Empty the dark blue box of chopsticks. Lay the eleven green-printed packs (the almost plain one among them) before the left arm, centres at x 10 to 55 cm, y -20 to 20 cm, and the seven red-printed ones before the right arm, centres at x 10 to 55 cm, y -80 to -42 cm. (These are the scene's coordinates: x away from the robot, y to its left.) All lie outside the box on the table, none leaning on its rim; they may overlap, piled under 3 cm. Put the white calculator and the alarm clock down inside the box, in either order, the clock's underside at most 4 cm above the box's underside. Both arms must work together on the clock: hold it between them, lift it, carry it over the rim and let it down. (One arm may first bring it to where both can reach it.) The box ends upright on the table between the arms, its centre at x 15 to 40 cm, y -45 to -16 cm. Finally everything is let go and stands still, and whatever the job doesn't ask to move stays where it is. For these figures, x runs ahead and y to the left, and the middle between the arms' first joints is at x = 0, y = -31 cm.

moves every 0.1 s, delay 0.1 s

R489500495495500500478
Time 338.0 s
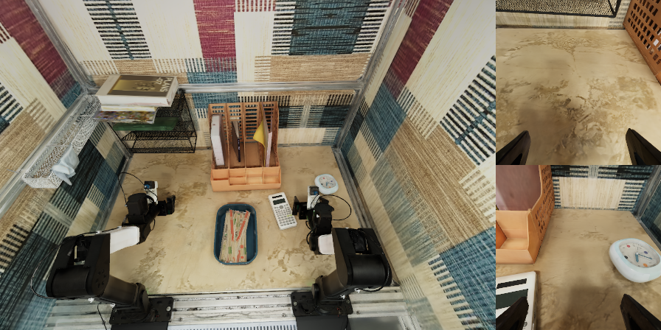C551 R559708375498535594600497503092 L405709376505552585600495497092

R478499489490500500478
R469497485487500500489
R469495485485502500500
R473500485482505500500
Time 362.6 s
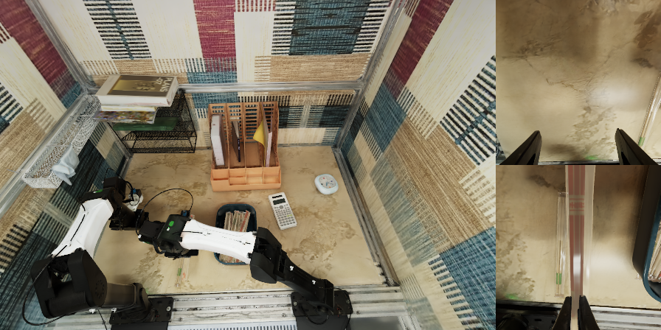C551 R446700316492598519600507504008 L396701338501600510600499499071

R531499508 L535495503502496501500
R530502510 L533496502503495501500
R529504511 L533496502503494501500
R530507509 L533496502503494501500
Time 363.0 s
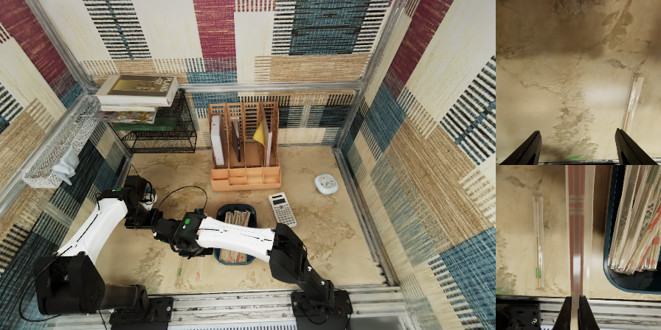C551 R459697317493598519600506503008 L409702338501600509600499498071

R529508508500498501492 L533495504503494501500
R529510508 L533495505503494500500
R529511508500498500492 L534496507503494500500
R530512508 L534496510503495500500
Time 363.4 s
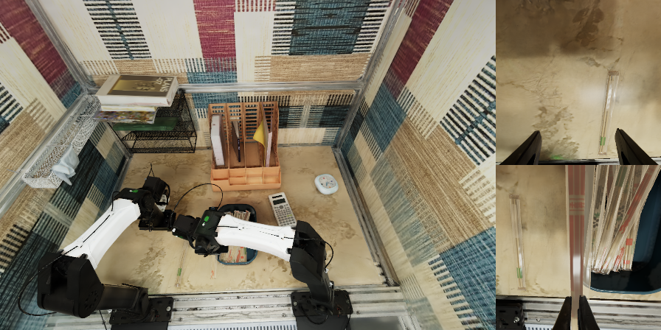C551 R469697318493598519600506503008 L419702337501600509600500498071

R531513508 L536494512503495500500
R531513508500498499492 L536493513504495500500
R531513508 L536493512504495500500
R531513507 L536493511504495500500
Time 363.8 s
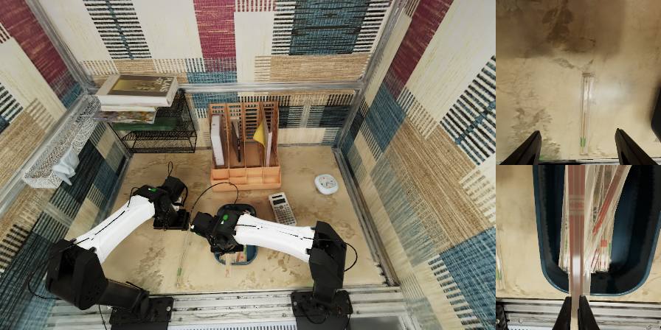C551 R481698319494598519600506503008 L431703338500600508600500498070

R532514506 L536493511504495500500
R533513506500498499492 L537494510503495500500
R532512507 L537494510503496500500
R532513507 L536495509503496500500
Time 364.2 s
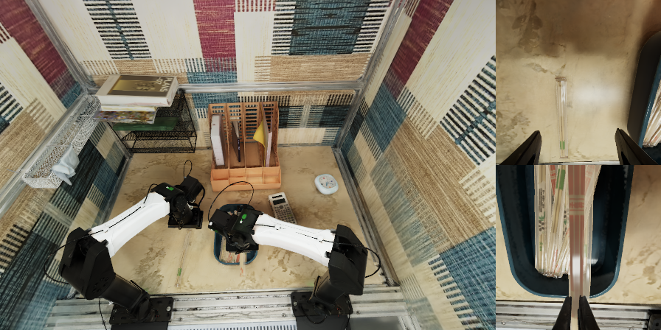C551 R494699320494598519600506503008 L445703340501600509600500499070

R533514506499498498492 L536495508503496500500
R533514505499498498492 L536495507502496501500
R533514505499497498492 L536495507502496501500
R534514505499497498492 L536495506502496501500
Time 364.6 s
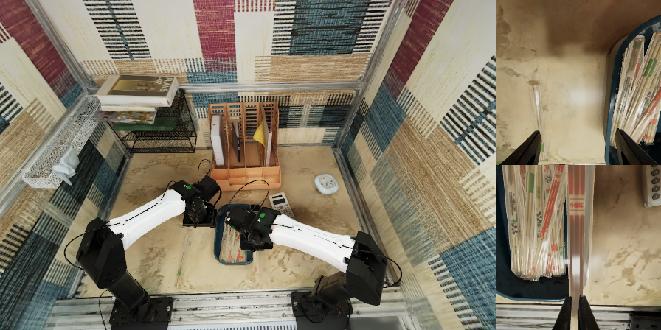C551 R504700322495598518600505502008 L456703342501600509600499499070

R534514505499497498492 L534495505501496501500
R534514505499497498492 L534495504501497501500
R534514504499496497492 L534496504501497501500
R534514504499496497492 L534497503501497502500
